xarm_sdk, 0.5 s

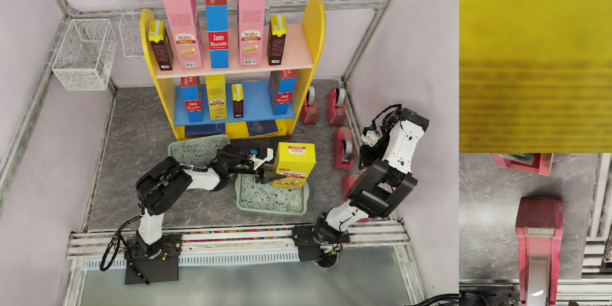R 191 -470 161, -9 5 -99, -9 -100 -4, 40. L 196 -165 197, -15 -99 4, -99 15 0, 57. Camera -155 24 992, 47 -2 -88, -7 -100 -2
right.set_servo_cartesian([191.3, -470.2, 160.9, -177.7, 5.6, -4.8])
right.set_gripper_position(371)
left.set_servo_cartesian([195.9, -164.8, 197.2, 2.2, -87.6, 79.2])
left.set_gripper_position(523)

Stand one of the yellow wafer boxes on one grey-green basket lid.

right.set_servo_cartesian([194.0, -478.1, 163.2, -179.7, 5.8, -5.0])
right.set_gripper_position(368)
left.set_servo_cartesian([199.0, -167.6, 200.8, -5.4, -87.4, 86.8])
left.set_gripper_position(448)
